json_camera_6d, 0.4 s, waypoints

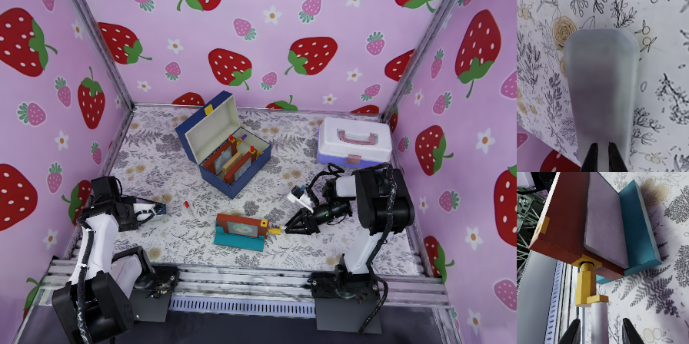R 98 179 893, -89 42 18, 11 -19 98, 33. L -399 135 915, -7 13 99, 12 99 -12, 9. Camera 911, 1 -56 -83
{"right": {"position": [0.098, 0.179, 0.893], "rotation": [-0.443, -0.888, -0.125, 0.107, -0.191, 0.976], "gripper": 0.033}, "left": {"position": [-0.399, 0.135, 0.915], "rotation": [0.990, -0.111, 0.086, 0.121, 0.985, -0.123], "gripper": 0.009}}

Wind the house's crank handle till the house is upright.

{"right": {"position": [0.098, 0.179, 0.893], "rotation": [-0.443, -0.888, -0.124, 0.107, -0.190, 0.976], "gripper": 0.032}, "left": {"position": [-0.395, 0.123, 0.902], "rotation": [0.945, -0.290, 0.153, 0.316, 0.931, -0.184], "gripper": 0.028}}
